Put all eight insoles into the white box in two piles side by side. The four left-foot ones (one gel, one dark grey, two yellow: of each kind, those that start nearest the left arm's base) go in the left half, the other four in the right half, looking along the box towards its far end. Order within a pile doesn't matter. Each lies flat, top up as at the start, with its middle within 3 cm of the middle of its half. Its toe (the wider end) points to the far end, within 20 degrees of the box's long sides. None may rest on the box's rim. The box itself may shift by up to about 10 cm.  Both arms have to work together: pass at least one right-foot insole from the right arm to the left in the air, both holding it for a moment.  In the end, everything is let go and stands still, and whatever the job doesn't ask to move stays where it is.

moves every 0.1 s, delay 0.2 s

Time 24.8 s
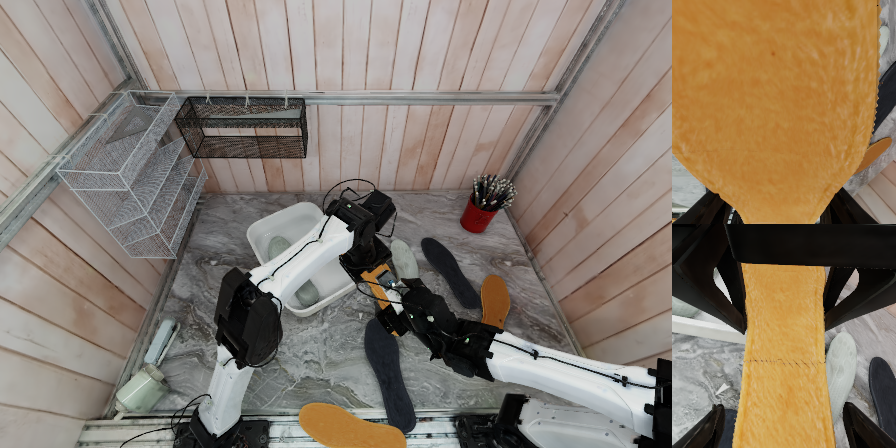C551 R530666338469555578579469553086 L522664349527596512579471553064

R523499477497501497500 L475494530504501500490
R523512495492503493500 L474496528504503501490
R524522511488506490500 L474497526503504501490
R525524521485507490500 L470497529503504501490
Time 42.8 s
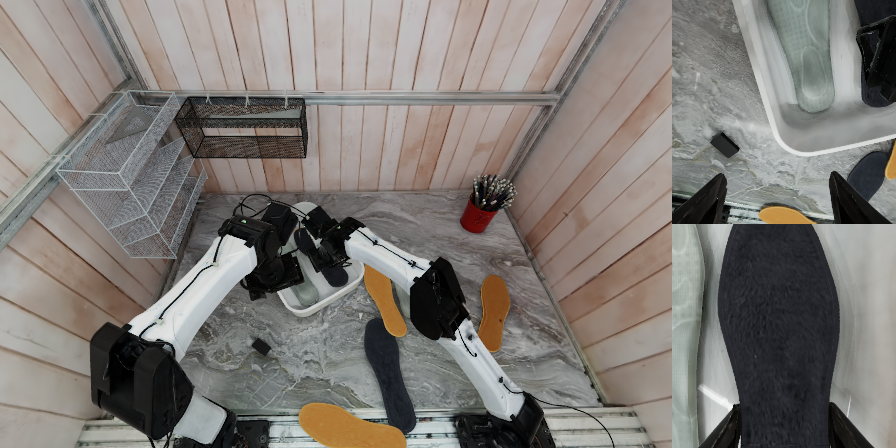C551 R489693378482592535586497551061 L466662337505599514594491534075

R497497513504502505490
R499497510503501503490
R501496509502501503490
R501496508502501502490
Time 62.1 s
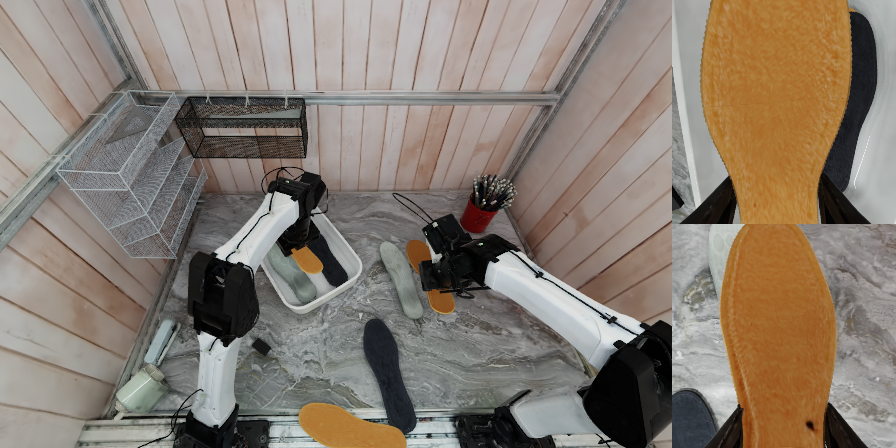C551 R558668348502594535599494510056 L470672369486598515582503557057

R448479543513487507490 L490515508507499496490
R448479543512488508490 L494516509508500496490
R460479538512491508490 L499501513510500495490
R458480537512491508490 L501495516510500495490
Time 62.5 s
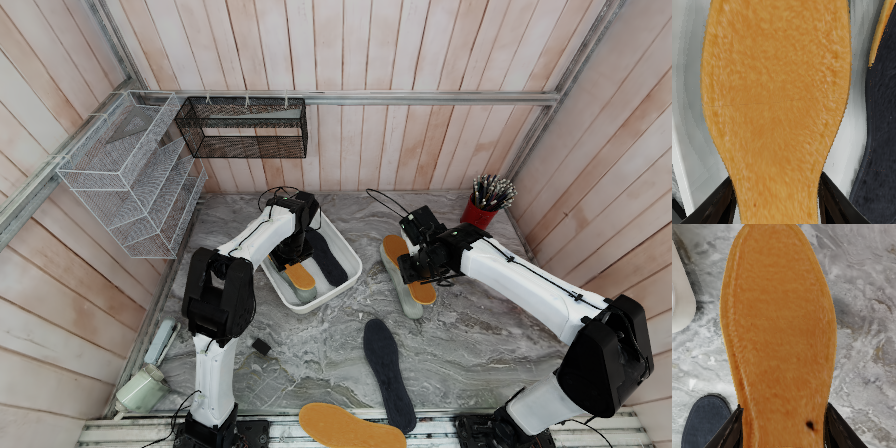C551 R545668354496594534597495524056 L465686365484598509582508557057

R456480537512490507490 L501493516510500495490
R450479540512488508490 L500496513509500496490
R458481536511491508490 L499495510507500497490
R464481532511492508490 L499492511507500497490
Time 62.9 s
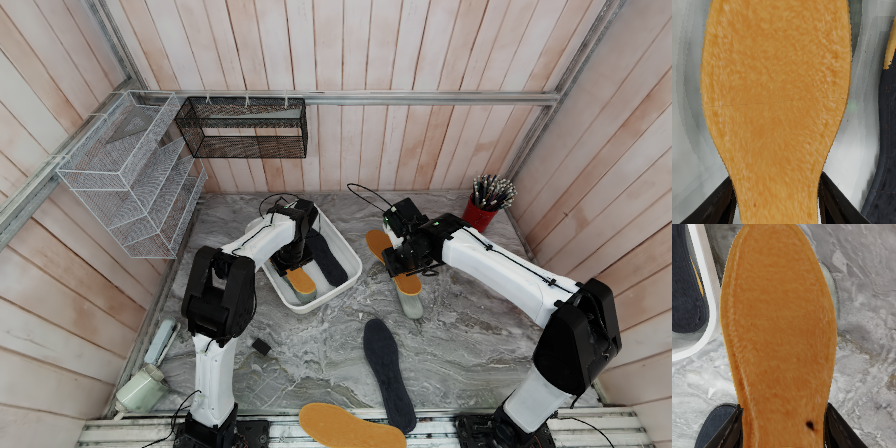C551 R535667359492594534594496535056 L466691366485598511582506556057

R467481531511493507490 L500491512507500496490
R466481531511493507490 L499493510506500497490
R467482530511494508490 L498492509506500497490
R472483528510496508490 L499491510506500497490
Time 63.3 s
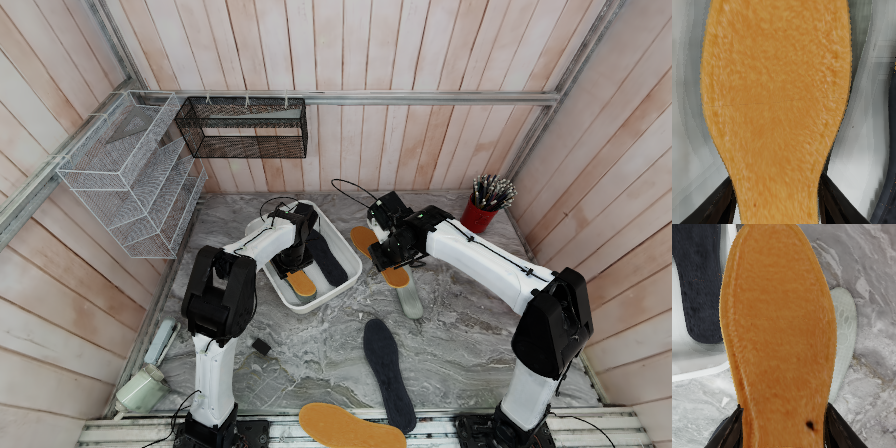C551 R528666362489594533591496542056 L466693366486598513583504556057

R475483527510497508490 L499491509505499497490
R475482527510497508490 L499490509505499497490
R475482526511497508490 L498490509505499498490
R475483526511497508490 L498492508504499498490
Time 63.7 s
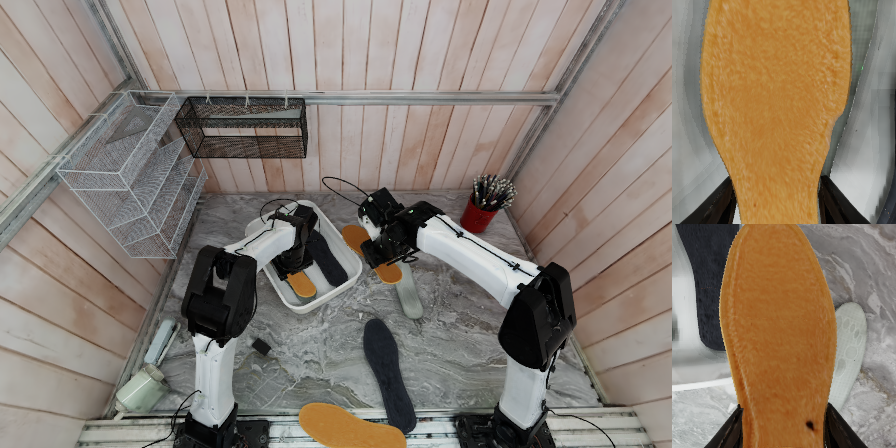C551 R524666364487594532589497546056 L466694367487598514583503556057

R476483526511497508490 L498492508504499498490
R478483526510498508490 L498492507504499498490
R481483525510499508490 L498492507504499498490
R483483524510500508490 L497491507504499498490
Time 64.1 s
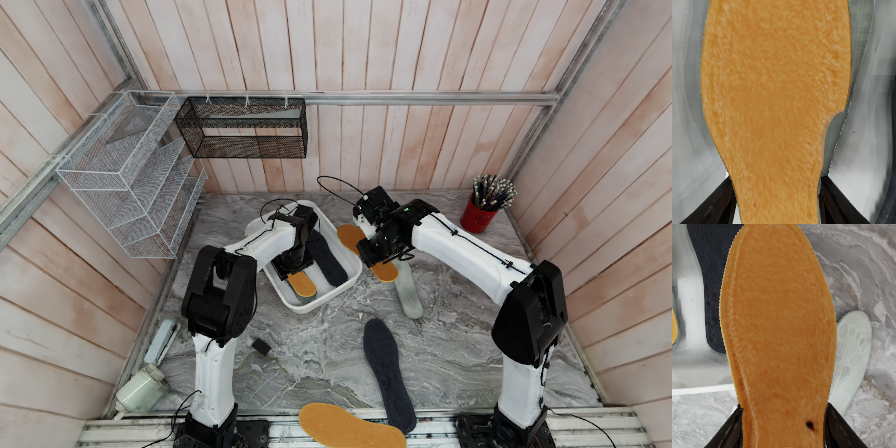C551 R522666365486594532587497549056 L466695367487598514583503556057

R484483523511500508490 L497491507504499498490
R483483523511501508490 L498491507504499498490
R483483524511501509490 L498491506503499498490
R484484523511501508490 L498491505503500498490
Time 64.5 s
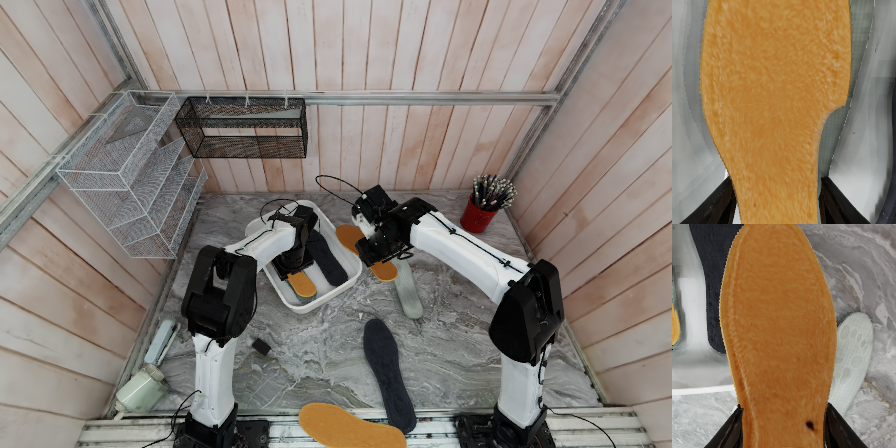C551 R521666365486594531587497550056 L466695367487598515583502556057

R486487520510501507490 L500491503
R489490516508501506490 L502491502
R492493512506500504490 L503491501
R495495509504500503490 L502492501
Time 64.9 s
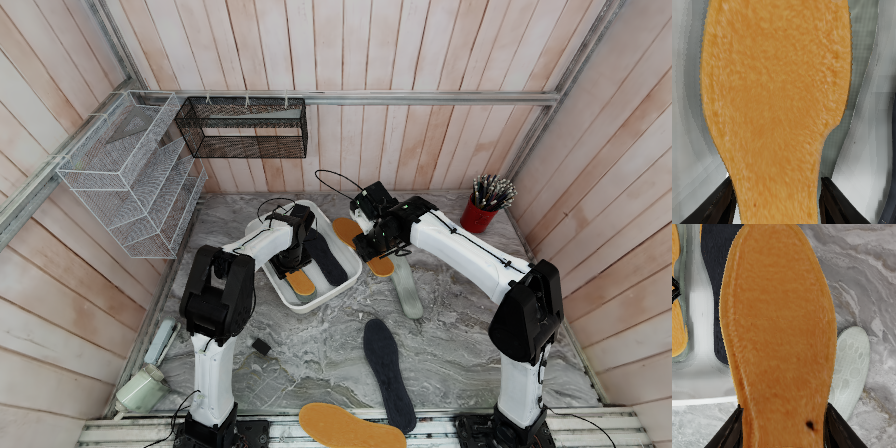C551 R519663368482591537587498549056 L465695368488598516582501557057

R497497505 L502495501
R499498503 L501498500
hold
hold
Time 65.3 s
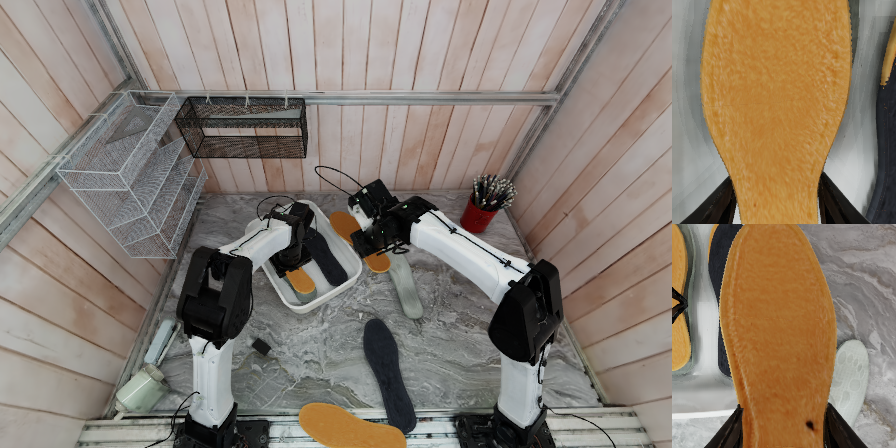C551 R517662371479589540587498549056 L465693369489598518582499557057

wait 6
R501501499
hold
R501501499 L500500500500500501514
L500501500500500500512
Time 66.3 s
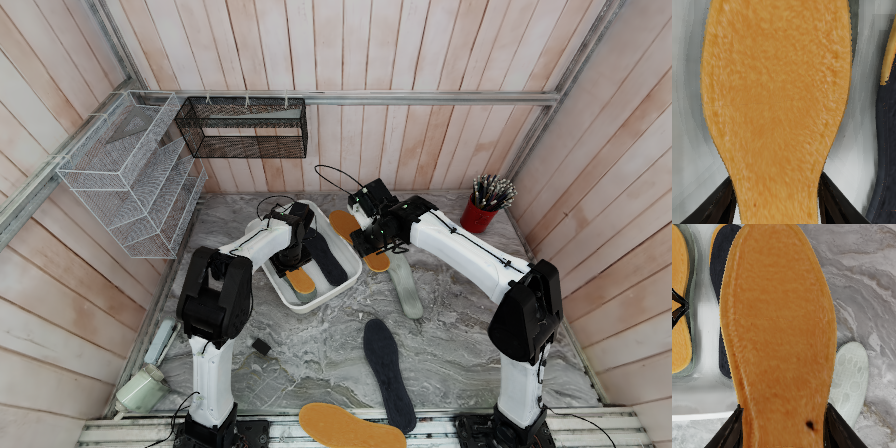C551 R517662371479589540587498549056 L465693369489598518582499557057

L500500500500500500511
hold
hold
hold
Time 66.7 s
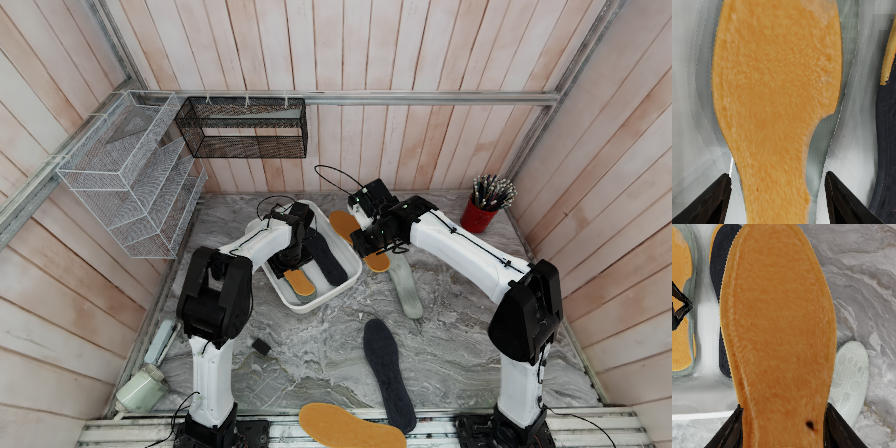C551 R517662371479589540587498549056 L465693369489598518582499557068

L500487499
L500474498
L497461495
L494452492
L491450487
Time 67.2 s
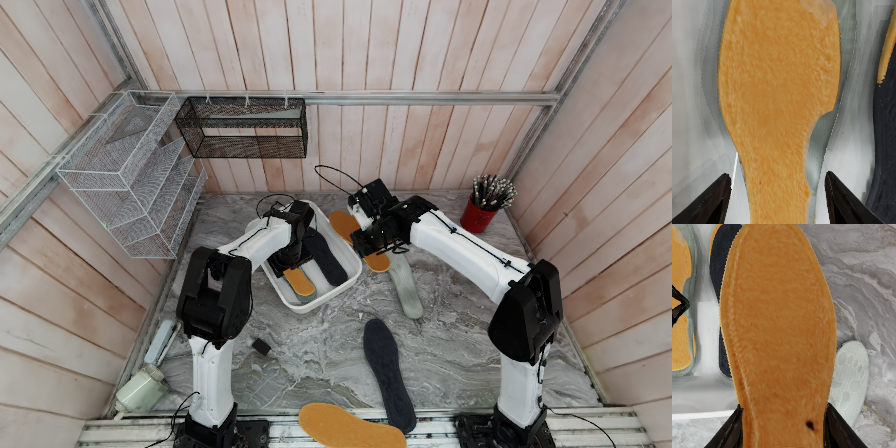C551 R517662371479589540587498549056 L465688369489598518582499557068

L493466488
L490471485497500501500
L487472481496501502500
L484465479497501501500
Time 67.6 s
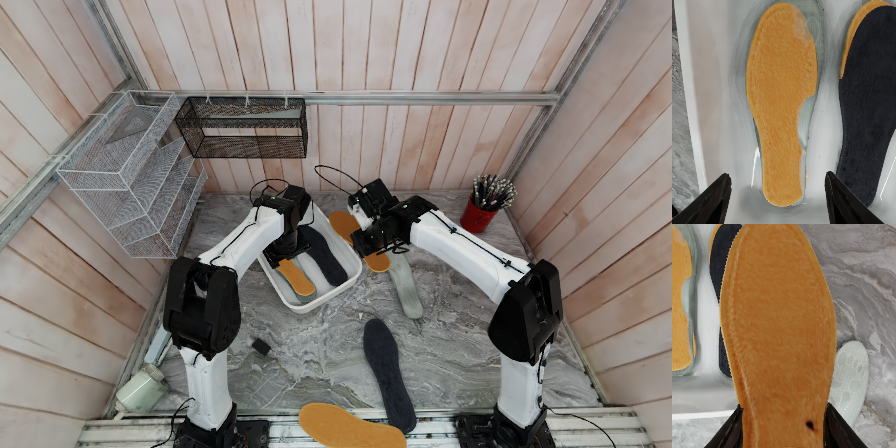C551 R517662371479589540587498549056 L464674367490597520583497556068

R486498506502500502490 L482467472499503501500
R473495513505500504490 L481473465500505500500
R462492519507500505490 L481484457498507500500
R468492513506500505490 L486495468497506501500
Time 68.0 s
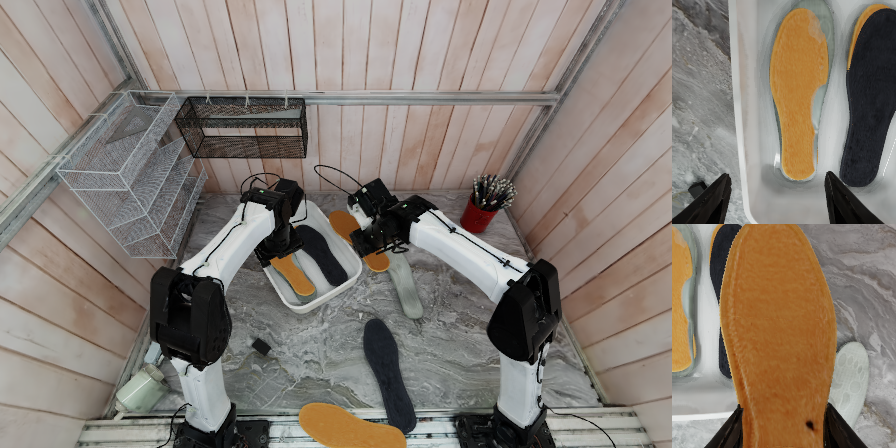C551 R515662372478589541587498550056 L460664360490597520584498554068

R466490513507500506490 L497501470497507501500
R465489514508501507490 L506505468498508500500
R457487518509501508490 L511505460498509500500
R466490513508501506490 L512501472500507499500
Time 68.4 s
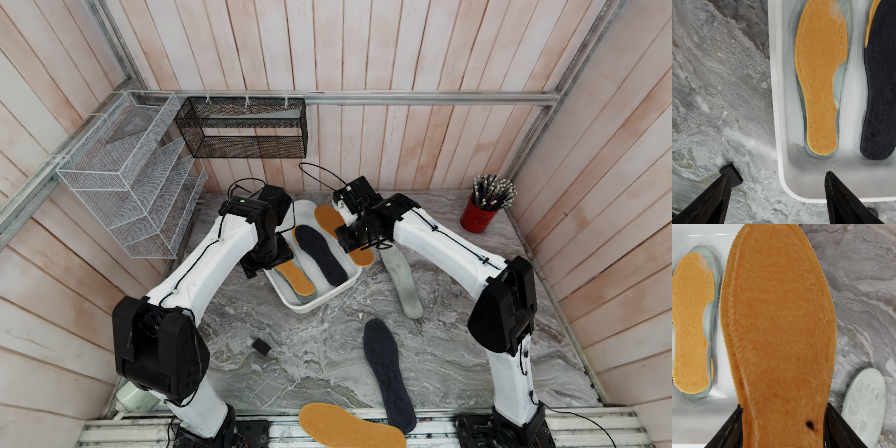C551 R504661376473586544585500552056 L456662348490598518587500549068

R469499511505502505490 L518499475501507499500
R472506511504502503490 L521503473500506500500
R469511514504503503490 L526507465499507500500
R477510509503502502490 L518504475500504500500
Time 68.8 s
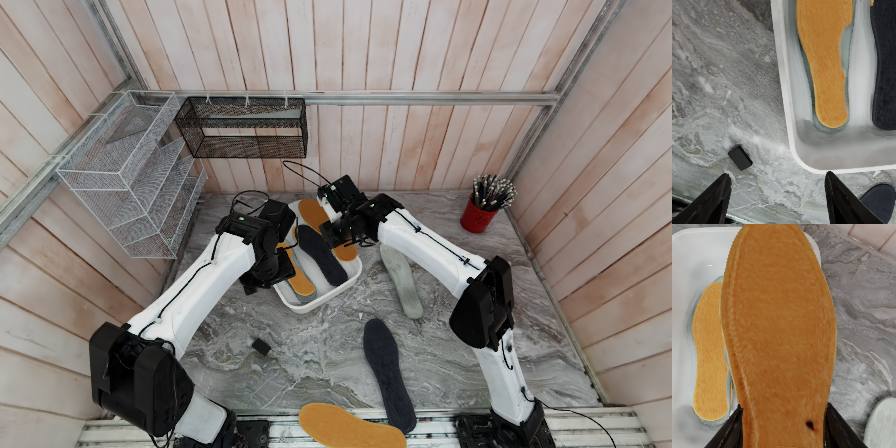C551 R494660380469582548585501553056 L461661338492598520591499541068

R486519506499502499490 L507503488
R493525506497502497490 L500503497
R496527507496503497490 L498505499499497501500
R500537503494503495490 L498505499499497501500
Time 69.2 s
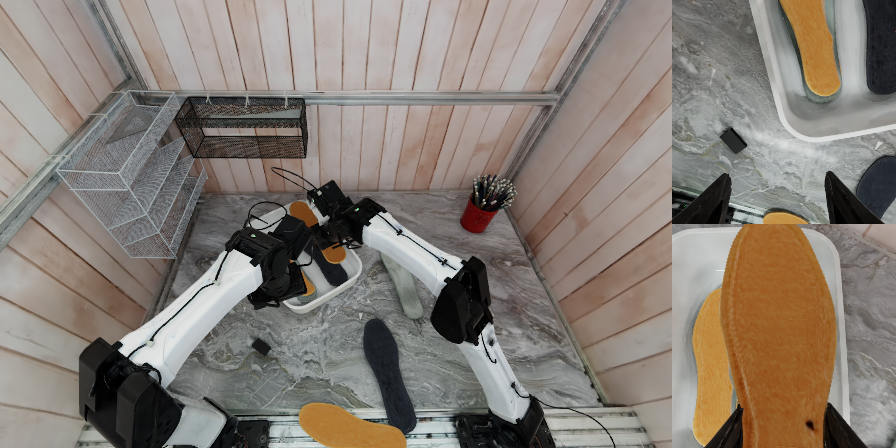C551 R487667382469582547584501554056 L467660332494598521594498535068

R503539502493503494490 L497505499
R503528502495502496490 L498505499
R502521502497502497490 L498504500
R502517500498502498490 L499502501
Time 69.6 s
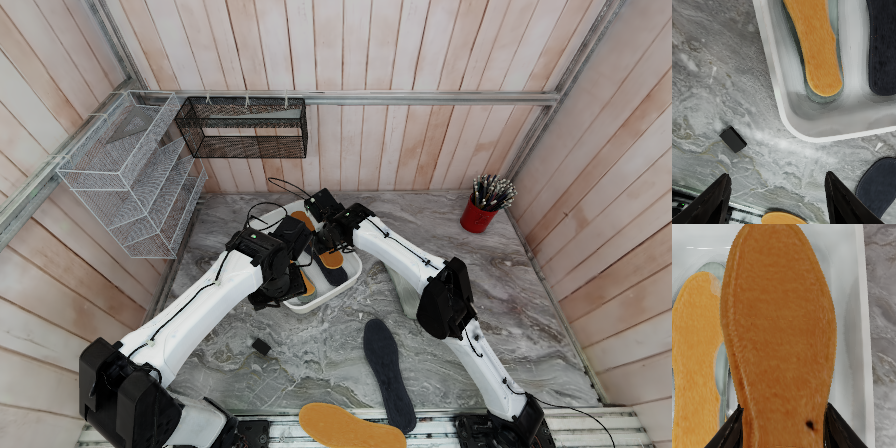C551 R487679383474587542585500553056 L466661331494598520593499537068

R501510501 L500501502
R501513501
R501517502
R501520501499502499490
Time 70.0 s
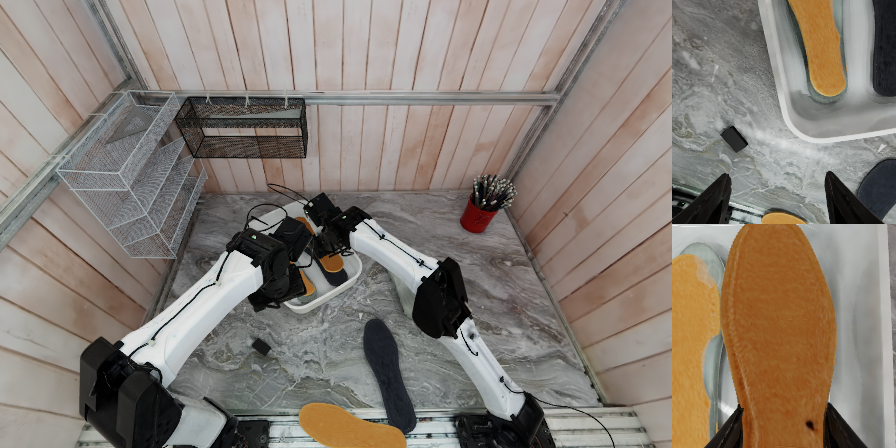C551 R487682382475588540585499553056 L466662331493598520593499537068

R500514502
R499511503
R500512503
R500514503500502500490
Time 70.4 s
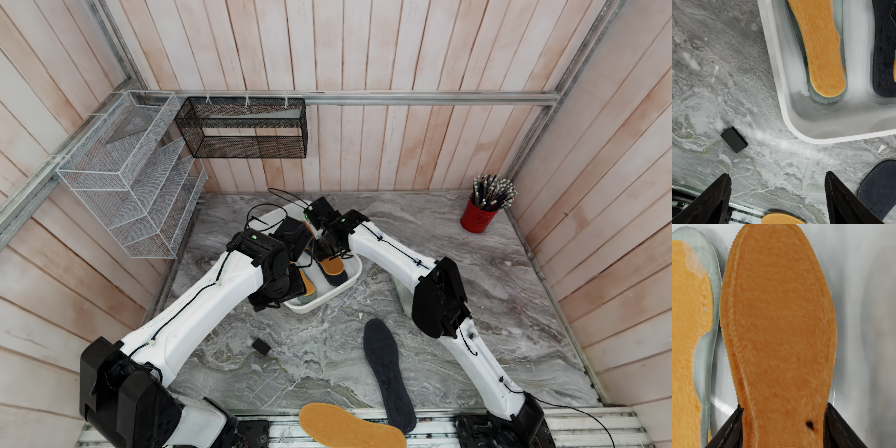C551 R487686382477589539585499553056 L466662332493598520593499537068

R501516502
R501515501499502499490
R501513501
R501511501
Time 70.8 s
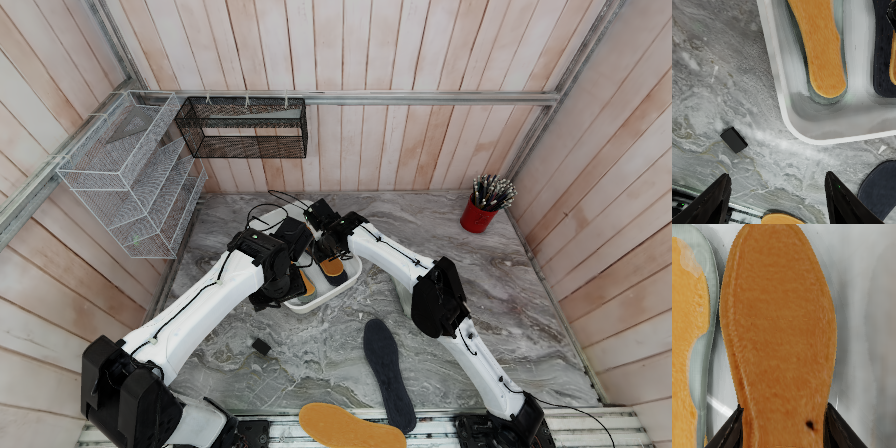C551 R487688382476589539585499553056 L466662332493598520593499537068

R501509501
R501505502
R501504502
R501504502
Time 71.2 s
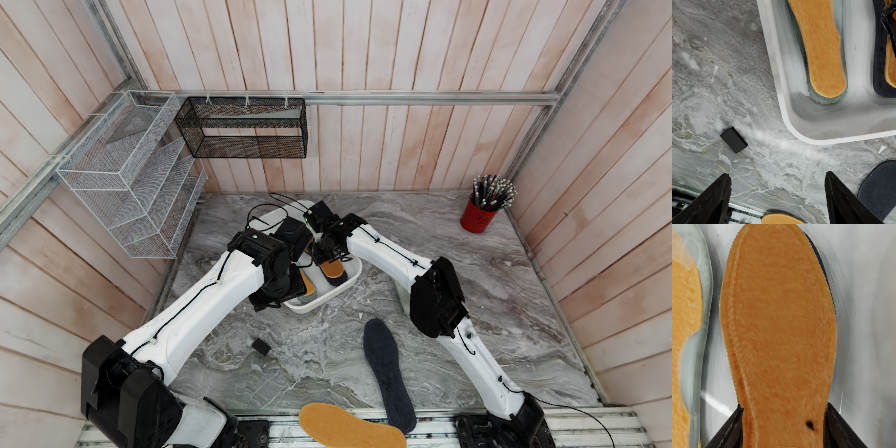C551 R487690382477590538585499553056 L466662332493598520593499537068

R500504501
R500504501
R501504501
R502504500
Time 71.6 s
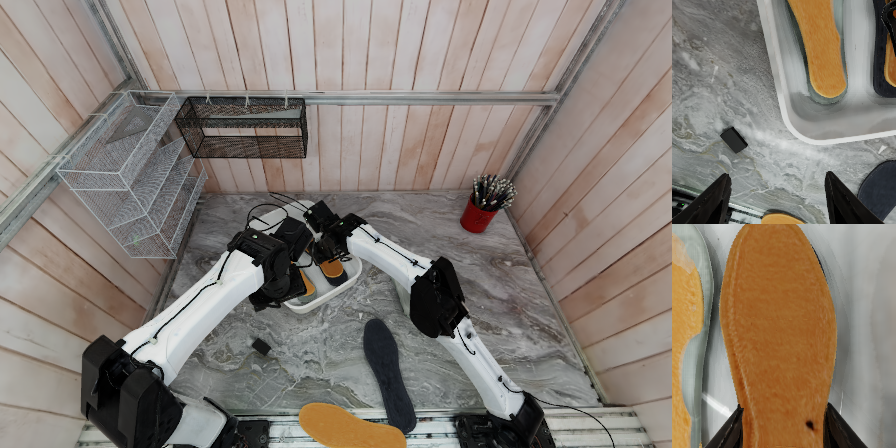C551 R487690382477589539585499552056 L466662332493598520593499537068

R502503500
hold
hold
R500498500
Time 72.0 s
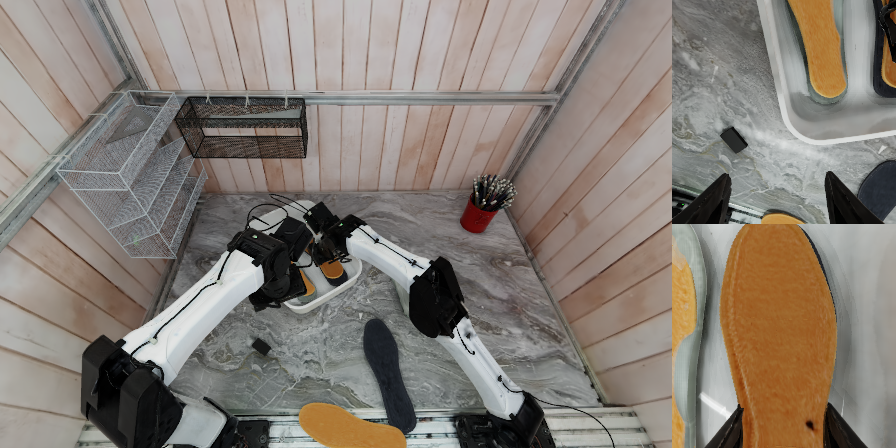C551 R488691382478590539586499552056 L466662332493598520593499537068

R500498500
R500498500
R500497500
R500497500
R500497500
R499497500
R500498500500500500514 L500500500500500500524
R500497500500500500512 L500500500500501500524
R500498500500500500511 L500500500500500500513
R500497500
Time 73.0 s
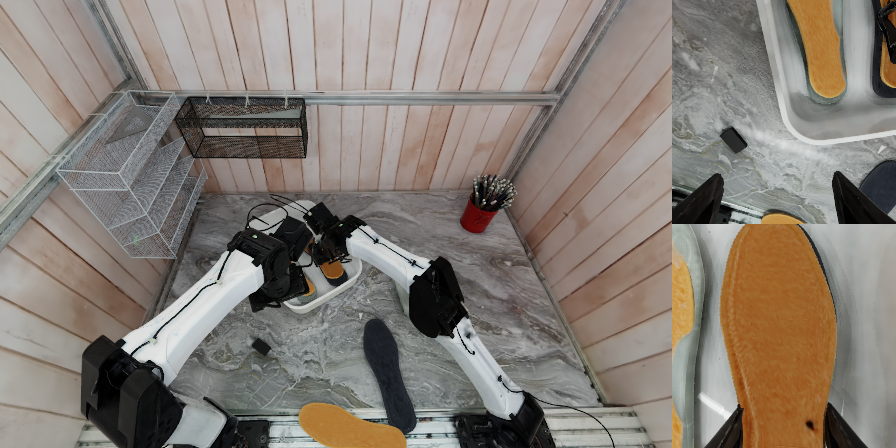C551 R488691382478590539586499552066 L466662332493598520593499537092

R500498500
R500498500
R501488499 L514502496500501500500
R502478499 L528504491500502500500
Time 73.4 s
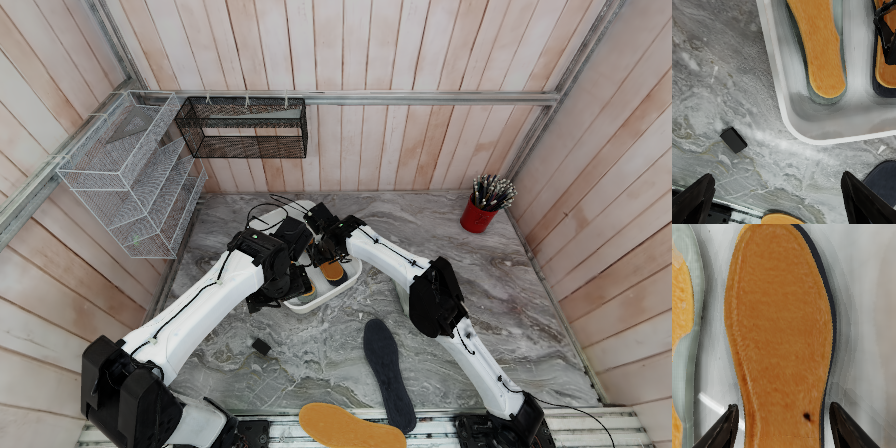C551 R488691382478590539586499552066 L466662332493598520593499537092

R503471498501500501500 L539505488499502500500
R507464496502500502500 L542506485499501500500
R513459494503500502500 L538506485500499500500
R516447493504500503500 L535506482500499500500
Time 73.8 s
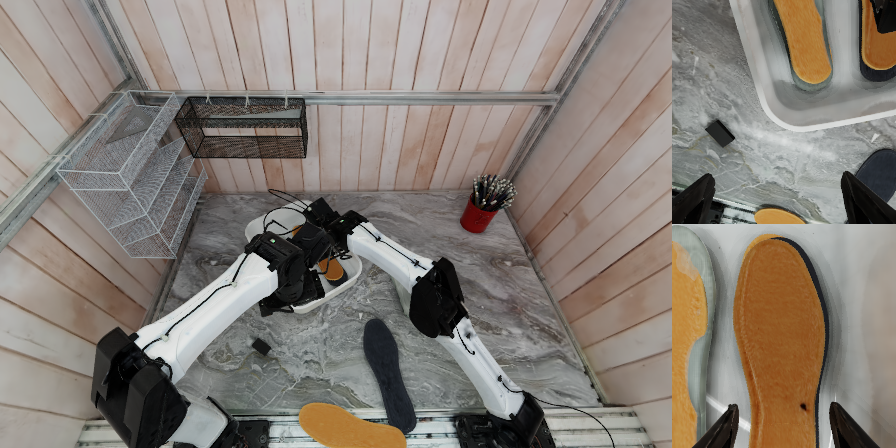C551 R488687382478589539586499552066 L477663329494598519595499532092

R513449497505500504500 L524504487
R520453499505502504500 L524504486
R530463497503505502500 L527504484501498500500
R537467496502507501500 L533506479
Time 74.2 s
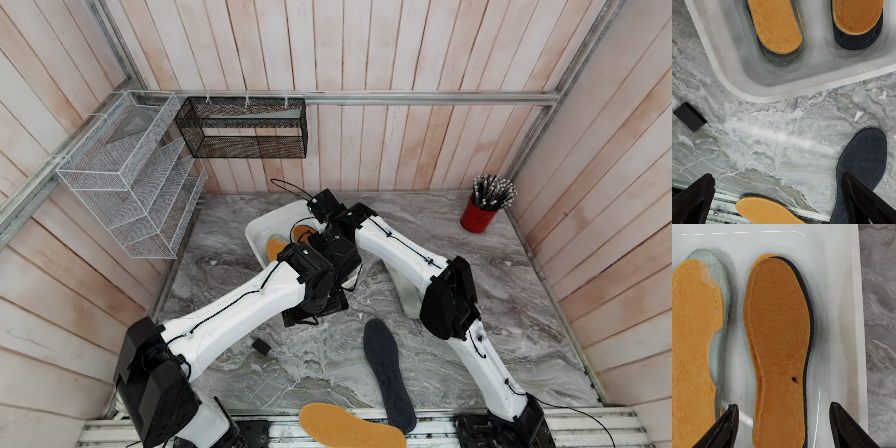C551 R491673381475587542586500551066 L487665324495598519595499531092

R527470500503505502500 L525505483
R530474499503508503500 L523506484501498501500
R535482495502511502500 L524506484
R544489492500513501500 L530508480501499501500
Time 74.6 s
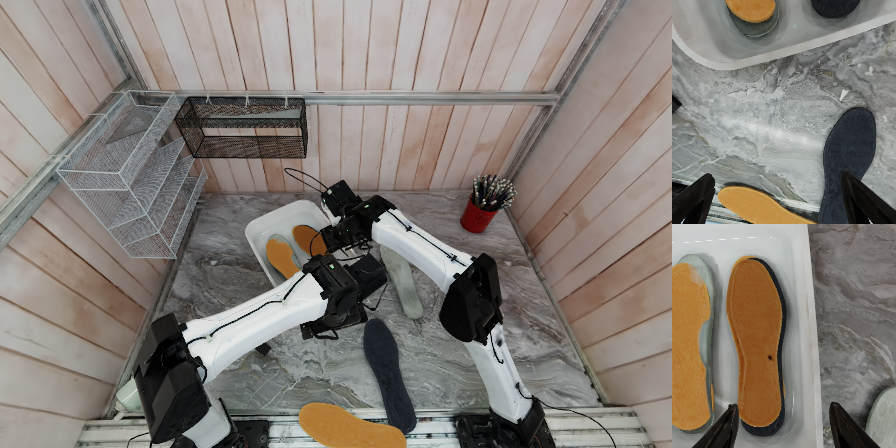C551 R500667380478587544589499546066 L497667318495598519596499528092

R534487497502511502500 L523507482
R534486498503512503500 L522509484
R535488495504513503500 L524510484501498500500
R541491489503514502500 L530512481501500500500
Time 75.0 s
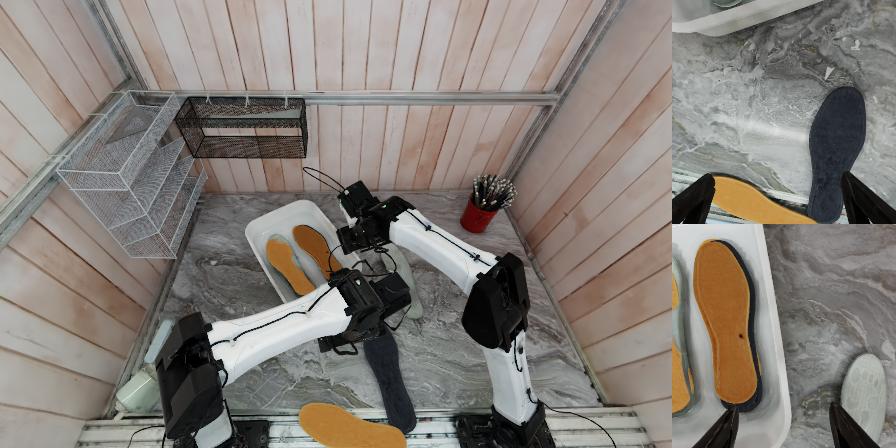C551 R513667377484589544593499536066 L506669312495598520596500527092

R533489493503512502500 L524511483
R533490494504512502500 L523512484
R534495492504512502500 L524513485501499500500
R541501485502513501500 L530516481
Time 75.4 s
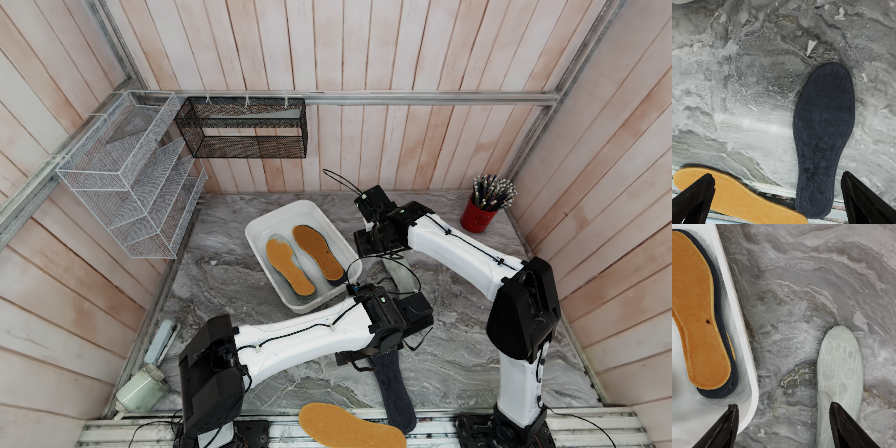C551 R524666374490589545597498525066 L514672306496598520597499525092

R532498490503511502500 L523514484
R530500492504511502500 L522515484500499501500
R530506491505511502500 L521516483500499501500
R534513487504511502500 L525518480
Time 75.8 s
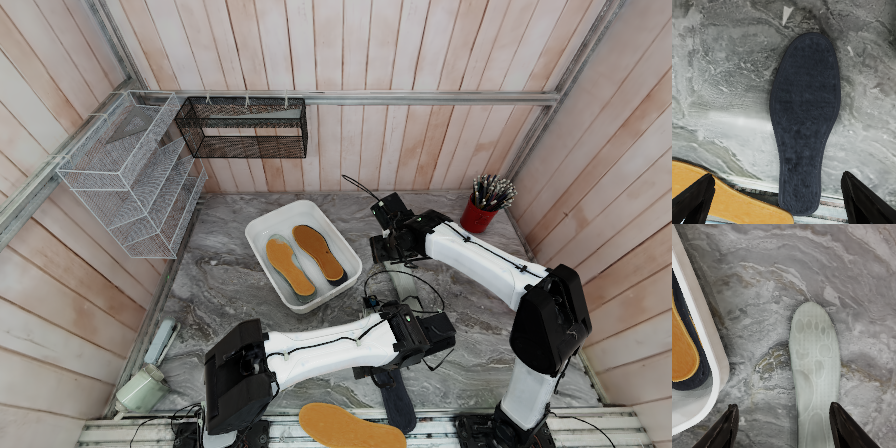C551 R535669369496589545599497515066 L523677301496598520597499523092

R528509491504510502500 L519517481500500501500
R521508496505508502500 L509510488
R514507500505506503500 L502504496
R513510498504505502500
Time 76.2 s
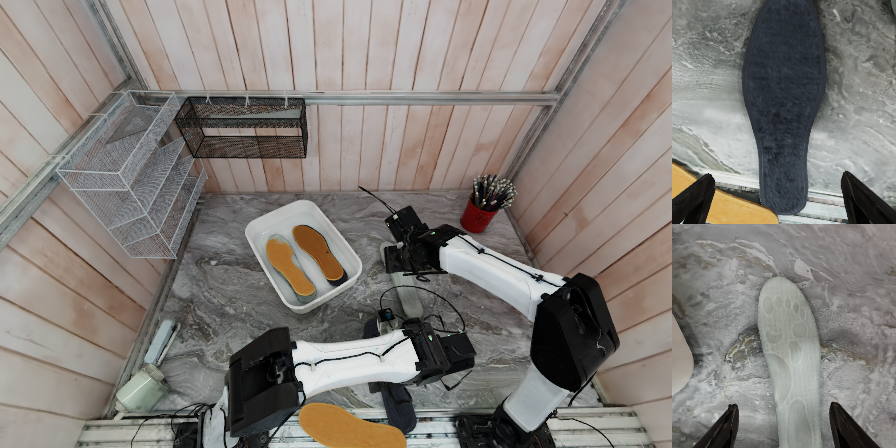C551 R544675364501589545600496506067 L530682296496598520598499522092

R512508498504505502500 L498501499
R510505499505504502500 L497502498
R508502500505504502500 L497502499
R508500501505503502500 L497502498
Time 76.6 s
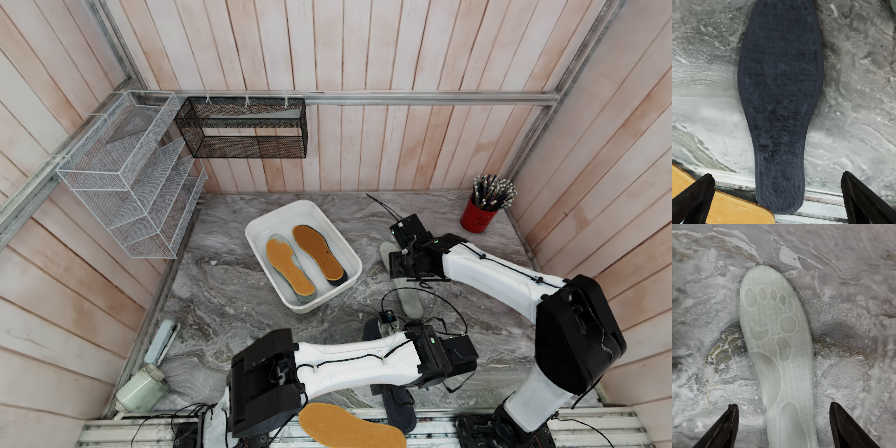C551 R547680362502589545600497502067 L531682296497598521597498523092

R508500500504503502500 L497502499
R509501499504503501500 L497502499
R509502499503503501500 L497502499
R507500499503503501500 L497502499
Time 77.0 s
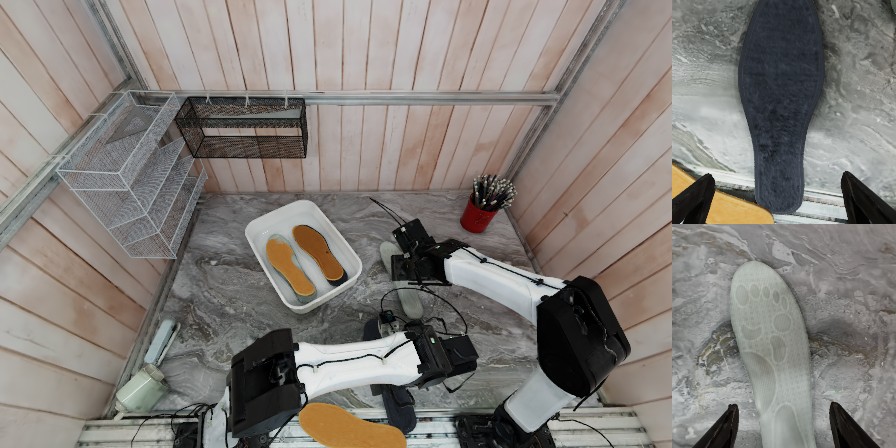C551 R549682362502589546600497500067 L531682296497598521597498524092

R506498500503502501500 L497502499
R504496500503502501500 L497502499
R504496500503502501500 L497502499
R504496499503502501500 L498501499
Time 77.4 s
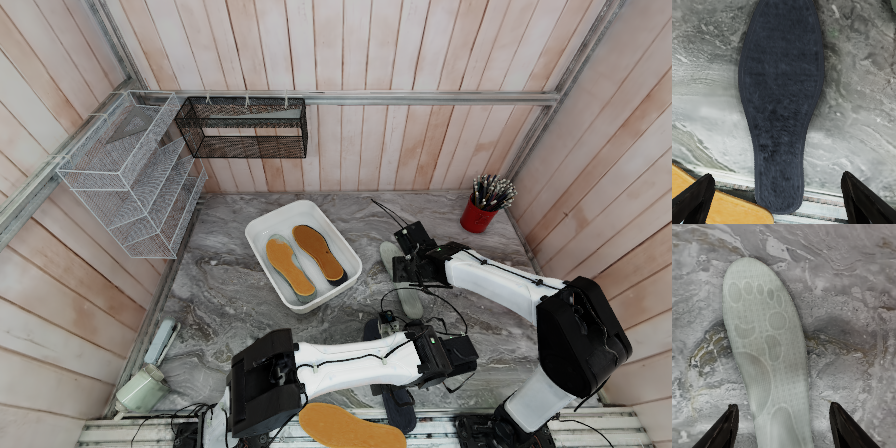C551 R550683362503589546600497499067 L531682296497598521597498524092

R504496499503501501500 L498501499
R504496500
R502497501
hold
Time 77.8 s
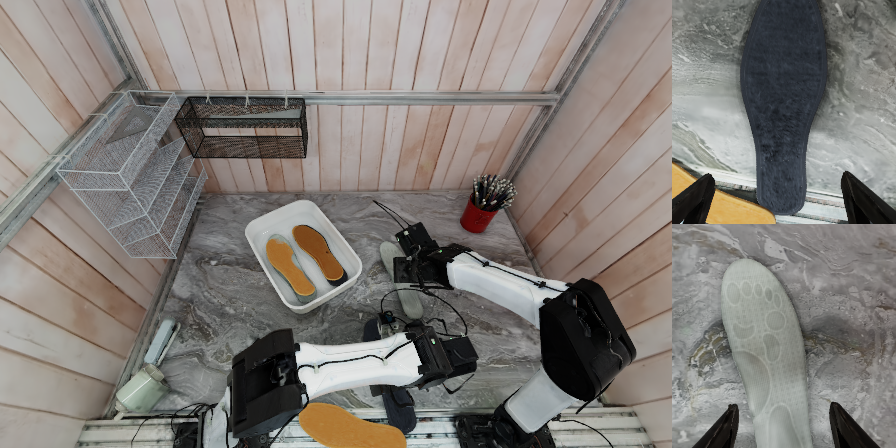C551 R551682362503588548600498498067 L530682295496598521597499523092

hold
hold
hold
hold
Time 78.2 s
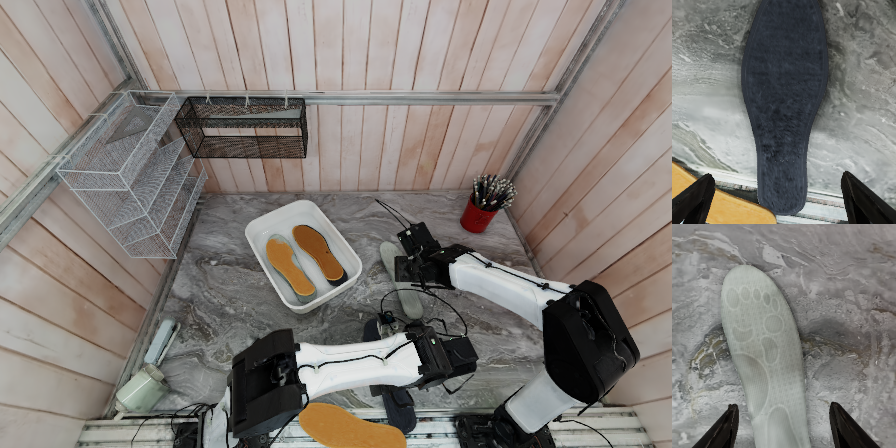C551 R551682362503587549600498498067 L530682295495598521597500523092

hold
R496513495499492500528 L501514501
R493524491499486500528 L501525501500501500500
R492525490499485500515 L503525501
R491522496500488501500 L507523502501501498500
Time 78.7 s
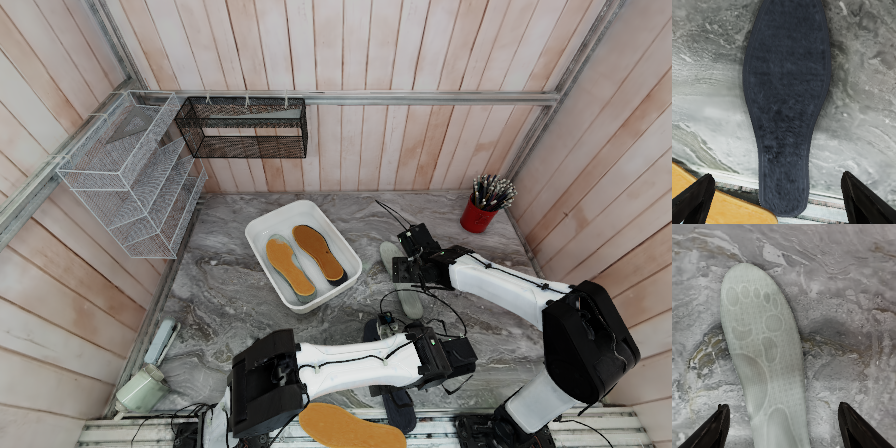C551 R551685360502588548600497502093 L529685295493598520597502523092

R490516503502491502500 L511518503501501495500
R491517504502493502500 L510516503501501495500
R493517502500495502500 L510512503501501496500
R494519501499496501500 L510510503501501496500
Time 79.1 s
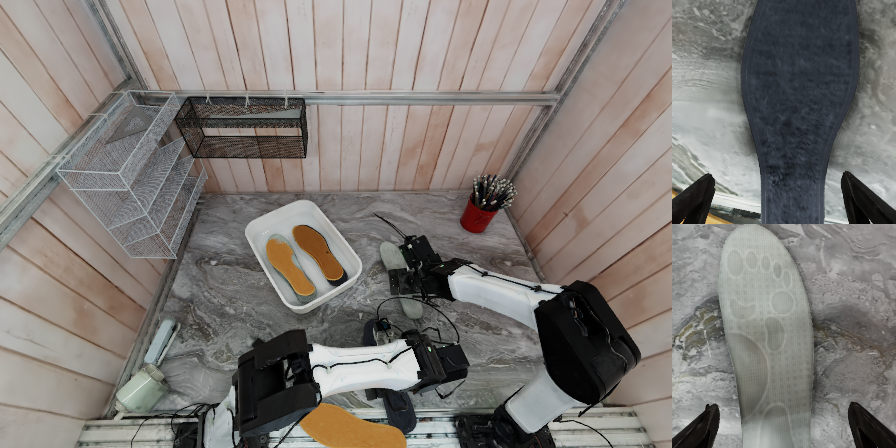C551 R550690359497587549599497510094 L528692295492598520597503523092

R495519501498497501500 L509509503501501496500
R496520500498498500500 L507509502501501497500
R497520499497498500500 L507509502501501497500
R497520499497498500500 L508509502501501497500
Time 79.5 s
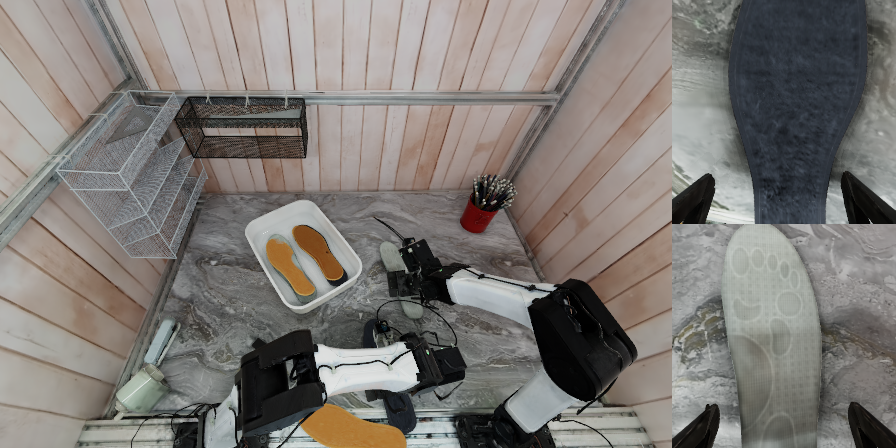C551 R549693359496586550599498512094 L528695295493598520597502523092

R497520499497498500500 L507509502
R497519498497498500500 L507508502
R498516498497498500500 L507505502
R498513498497498500500 L507502502
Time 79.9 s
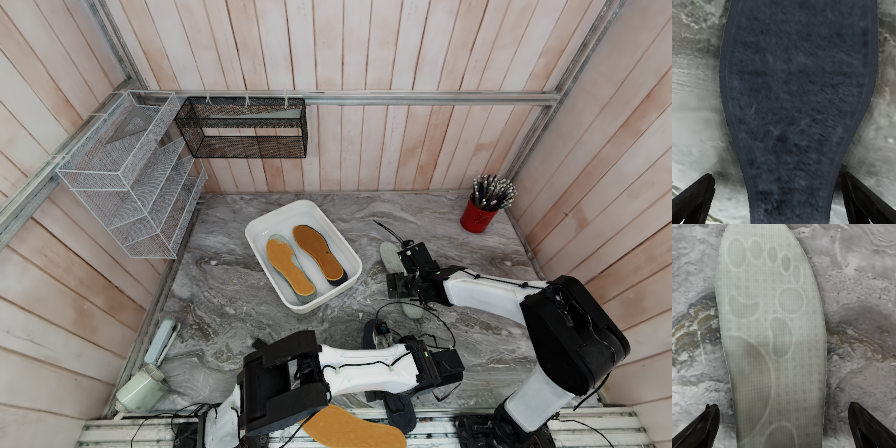C551 R549696359496586550599498512094 L529698295493598521597502523092

R497511498497498500500 L506502502
R498512498497498500500 L506502501
R498512497497498500500 L506502501
R498510497497498500500 L505502501
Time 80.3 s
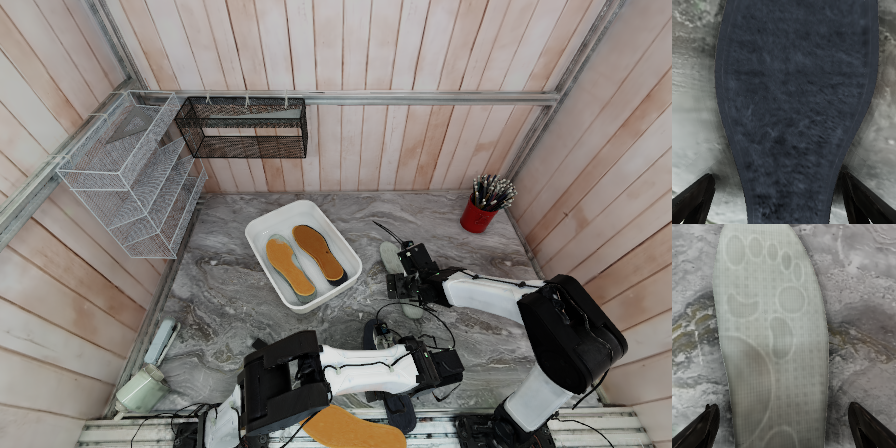C551 R549697360496586550599498512094 L529698295494598521597501523092

R499506498 L503502501
R500504498 L502502500
R500504498 L501501500
R501504498
